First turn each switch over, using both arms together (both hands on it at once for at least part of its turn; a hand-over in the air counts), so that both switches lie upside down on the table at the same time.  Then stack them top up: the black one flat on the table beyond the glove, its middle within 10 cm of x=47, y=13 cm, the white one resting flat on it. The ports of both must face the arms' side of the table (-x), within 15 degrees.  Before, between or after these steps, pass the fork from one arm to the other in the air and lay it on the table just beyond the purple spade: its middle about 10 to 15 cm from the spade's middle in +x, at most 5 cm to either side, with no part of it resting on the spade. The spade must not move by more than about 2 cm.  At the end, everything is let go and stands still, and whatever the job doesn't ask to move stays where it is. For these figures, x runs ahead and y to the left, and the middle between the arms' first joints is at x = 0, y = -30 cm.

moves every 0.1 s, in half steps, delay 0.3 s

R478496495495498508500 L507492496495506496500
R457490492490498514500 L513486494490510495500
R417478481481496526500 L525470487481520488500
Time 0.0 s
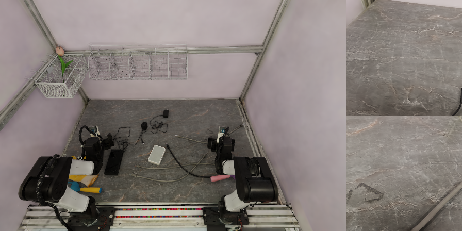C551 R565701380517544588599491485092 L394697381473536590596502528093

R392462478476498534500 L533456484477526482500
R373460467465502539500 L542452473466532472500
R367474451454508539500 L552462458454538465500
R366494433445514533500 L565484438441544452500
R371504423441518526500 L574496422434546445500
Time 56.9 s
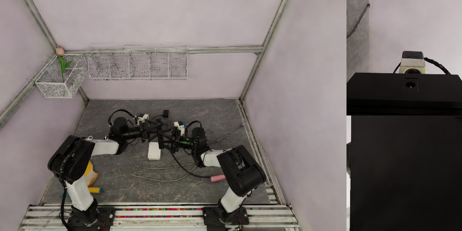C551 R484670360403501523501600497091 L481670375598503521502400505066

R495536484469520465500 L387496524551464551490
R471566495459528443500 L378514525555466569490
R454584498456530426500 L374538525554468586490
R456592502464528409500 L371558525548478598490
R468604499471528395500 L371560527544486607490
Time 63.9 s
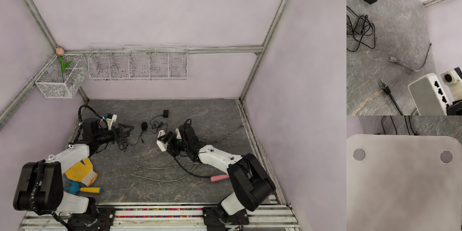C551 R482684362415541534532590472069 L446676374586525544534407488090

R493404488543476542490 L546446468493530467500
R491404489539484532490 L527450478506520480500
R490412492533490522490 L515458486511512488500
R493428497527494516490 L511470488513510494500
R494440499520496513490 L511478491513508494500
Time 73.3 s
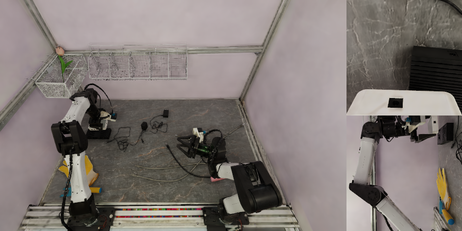C551 R503672355406500535499600497061 L388702403500600507501507400069

L492510465485498498490
L492510469486496497490
L494508475489496498490
L498508482492496498490
L504508491494498499490
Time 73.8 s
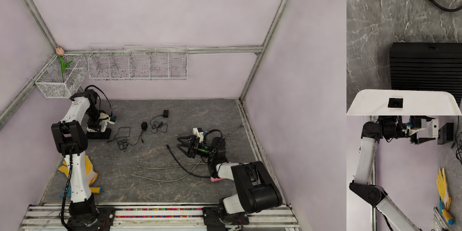C551 R503672355406500535499600497061 L387702400500600502498502400069

L504508495
L505508497
L503508498
L504506500
L504504502
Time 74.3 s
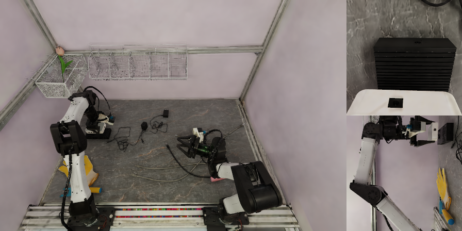C551 R503672355406500535499600497061 L386702398500600499499499400069

L504504502
L504502502
hold
hold
L501508502
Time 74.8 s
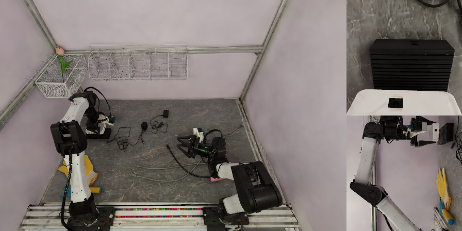C551 R503672355406500535499600497061 L386703398500600498499498400069

L499516503
L499530503
L500536504
L500534507
L499528510
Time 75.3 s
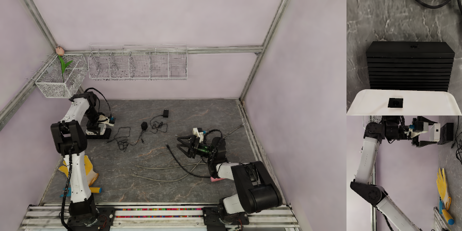C551 R503672355406500535499600497061 L386705397501600497500497400069

L499518510504500500524
L499516506503500501524
L500514504502500499521
L500506504
L500504504
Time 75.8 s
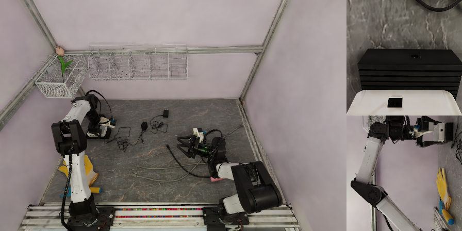C551 R503672355406500535499600497061 L386710397501600498500498400090

L502504503
L501486502
L501470502
L502442499
L502418496
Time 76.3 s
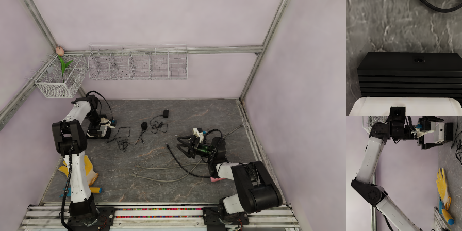C551 R503672355406500535499600497061 L386711398500600499500499400091

L506408468497502499500
L508410438494502499500
L516420391492502498500
L519418358494502499500
L520426336497502499460
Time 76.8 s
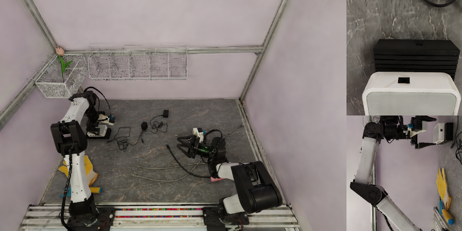C551 R503672355406500535499600497061 L386703396501600497500497400091

L516442341503504501460
L514466342503504501475
L511482342502504499495
L509494343500504500500
L509500343500504500500
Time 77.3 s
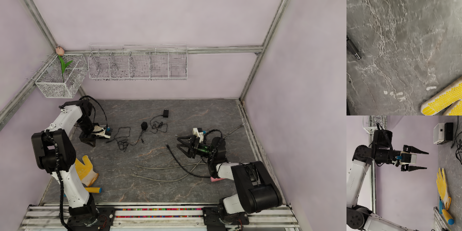C551 R503672355406500535499600497061 L392694362502599487499487401050

L512508346499504498500
L510514352499504498500
L509516379499504498500
L508516400497506499500
L505508440497506499500
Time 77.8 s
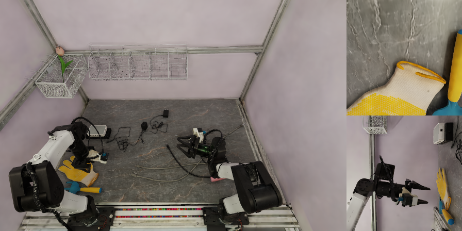C551 R503672355406500535499600497061 L395696328504599484499484401048

L500502467496504498500
L498496485
L497494488
L498494489
L498494489
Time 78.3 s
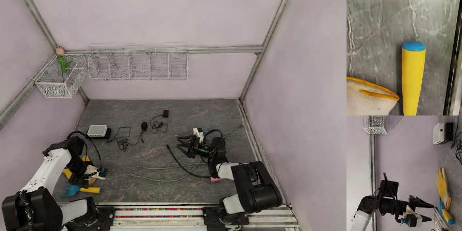C551 R503672355406500535499600497061 L396698317504599484498484401048

L499494491
L500496493
L500496496
hold
hold
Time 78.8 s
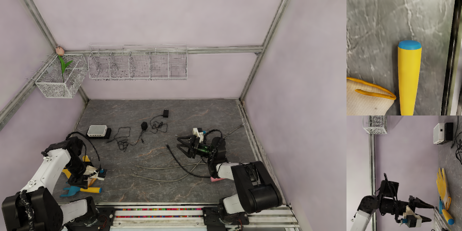C551 R503672355406500535499600497061 L396698316505598482497482402048

hold
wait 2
L503522498501502502500
L506544494
L510572489
L509586492502504503500
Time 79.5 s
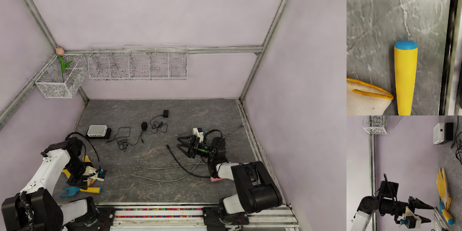C551 R503672355406500535499600497061 L396698315505598482497482402048

L507582500507504503500
L504574507509502504500
L500556512509500504500
L500544514508500505500
L498526515507500503500
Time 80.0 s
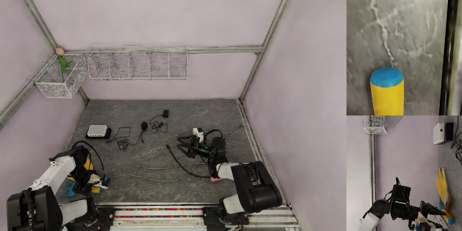C551 R503672355406500535499600497061 L398712310505598479495479402048

L499518513
L498510508
L500510507
L500510507502500503460
L500510507504500502460
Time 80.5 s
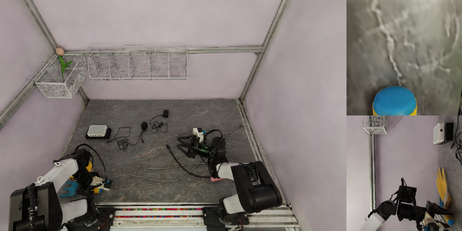C551 R503672355406500535499600497061 L398716311505598481494482402048

L499508503501498502472
L501508502501498502477
L501508502501498502477
L501508502500498500477
L499494503
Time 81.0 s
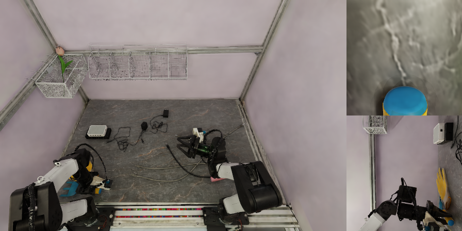C551 R503672355406500535499600497061 L398716311504598482494483402023

L500482504
L502454506
L502426506
L514396515510502496490
L529384512514506491490
L565384516523514481490
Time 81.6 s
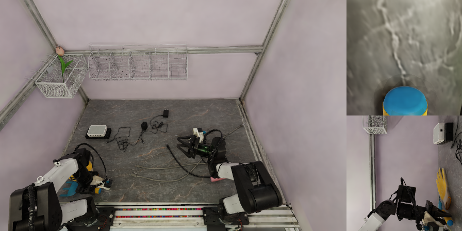C551 R503672355406500535499600497061 L398713313503599483495484401023

L591386521533520470490
L623394534543528456490
L639398544553534445490
L654404556558540438490
L661406568563546432490
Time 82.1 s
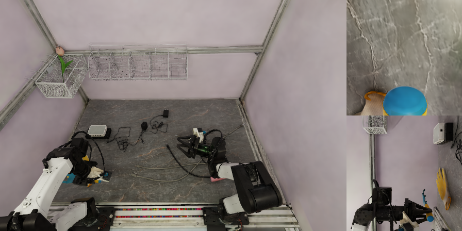C551 R503672355406500535499600497061 L408692320510599505481507402023

L667408581568552428490
L671408591571558425490
L673418590571564425490
L673424587571570425490
L673426587575578424490
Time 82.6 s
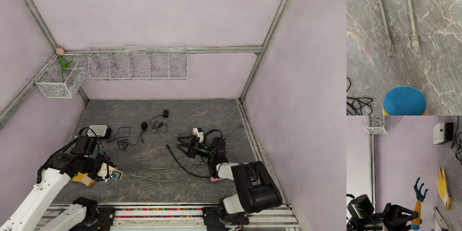C551 R503672355406500535499600497061 L435680329548583527462548421023

L671422584578582422490
L663422574581584423490
L653422562582584424490
L626420541579574431490
L602422530572564438490
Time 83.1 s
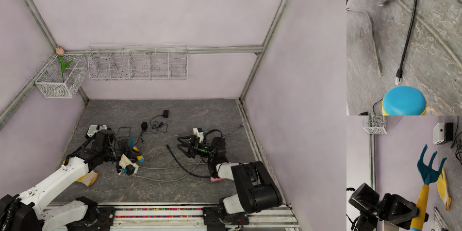C551 R503672355406500535499600497061 L464682344584552517460579453023

L567410519562546452490
L541410512549532462490
L521420503537520472490
L514436500526516481490
L512448500521512484490
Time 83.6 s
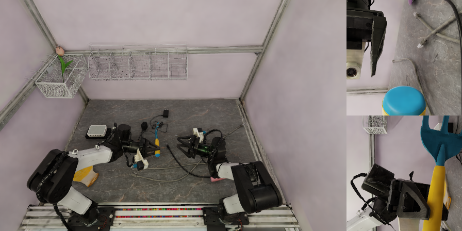C551 R503672355406500535499600497061 L480681351597526499474596485023

L510452501518510487490
L509462499514508489490
L506474498508504495490
L503486498
L500494500
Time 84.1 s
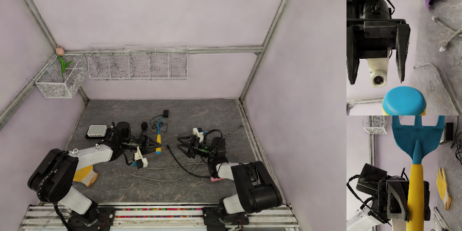C551 R503672355406500535499600497061 L482675351598519496481598496023

hold
hold
hold
hold
hold
hold
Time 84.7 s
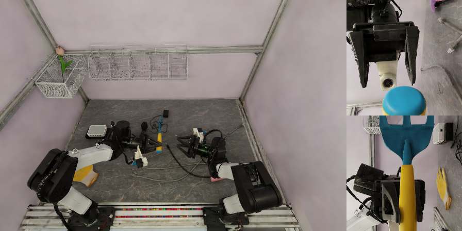C551 R503672355406500535499600497061 L482673351598517495483598498023

hold
hold
hold
hold
hold
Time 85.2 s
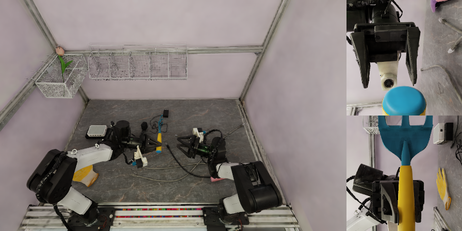C551 R503672355406500535499600497061 L482673350598518495482598498023

R481500507
R461500513502500499500
R434500523
R417492529509500499500
R415488535510504501500
R421488536511506502500
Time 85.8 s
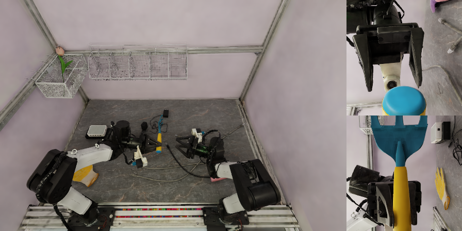C551 R499674355406502534501600495061 L482673350598518495482598498023

R438482532511508502500
R450476529512508504500
R464472525512506504500
R471476521510504505500
R479480516509502504500
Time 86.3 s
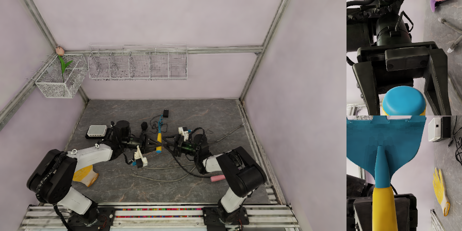C551 R484676360406504533502600495061 L482673351598518495482598498023

R485480510509502504500
R489476505509500504500
R488476503508500505500
R489476502508500505500
R489476502508500505500
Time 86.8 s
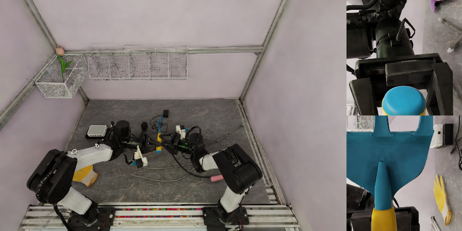C551 R481676362407504535503600496061 L482673351598518495482598498023

R492478503508500505500
R495482503507500503500
R498488501
R499494498
hold
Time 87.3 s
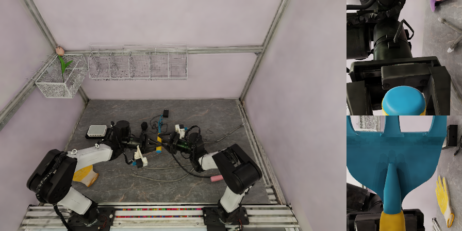C551 R480674362407502535501600499061 L482673351598518495482598498023

hold
R502498499500500500460
R502498499500500500460
R502498499500500500460
R502500499500500500478
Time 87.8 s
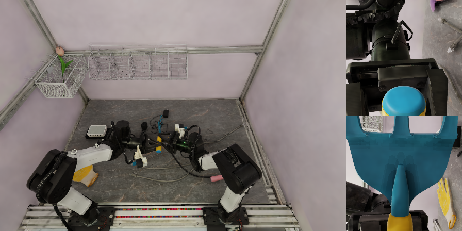C551 R480673362406501535501600500042 L482673351598518495482598498023

R502500499500500500481
R502500499500500500481
R502500499500500500481
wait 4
L502500499502500499537
L502500499502500499537
L500500500500500500530
hold
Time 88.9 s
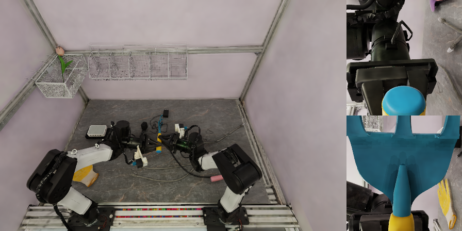C551 R480673362406501535501600500020 L482673351598518496482598498029

L499504498
L499504498
L499504498
R510502496 L484500501
R518500495497502499490 L468496501498496501500
R536496494492508495490 L443490500498486501500
R553490497486516492490 L422484500500478500500
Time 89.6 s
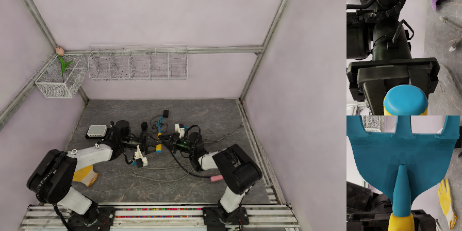C551 R480673362406501535501600500020 L482673351598518496482598499058

R572492502476528484490 L410496493497468502500
R583504504464538477490 L410510493494462502500
R597524507452548469490 L422526497489458502500
R606550511440556462490 L433534502488458500500
R618574511431560454490 L459526507490470499500
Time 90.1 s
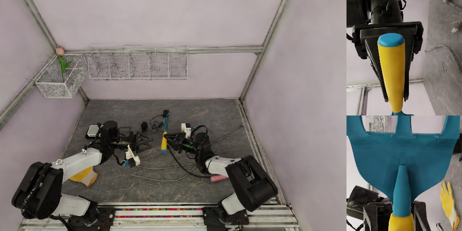C551 R490665360411503545502600498020 L468667351598516512483599501058

R625578511427564452490 L478518509493482500500
R635580504426564447490 L489510509494490499500
R643584495426564443490 L492512505494492499500
R650594486424562439490 L492512505497494499500
R653598477423558438490 L492512503497494499500
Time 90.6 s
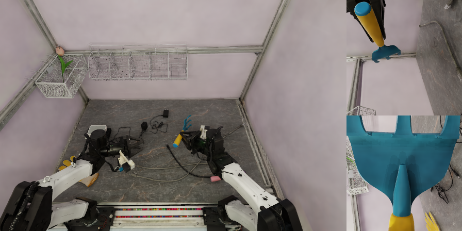C551 R512666362437535569516593467020 L461670351595518526483598495058

R654606474420554437490 L494512502
R653614469419550435490 L496508500
R651616466419544435490
R652614463422540436490
R646610465424534439490
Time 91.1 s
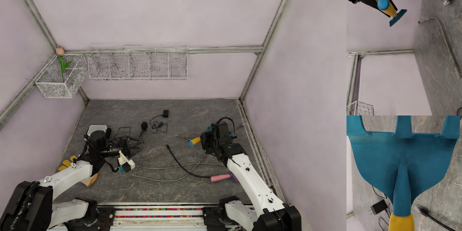C551 R539679363481577561523563426020 L460671351594518529484598493058

R638606465426528443490
R613592466437520452490
R593580467447514460490
R565558471463508471490
R544544477473506479490
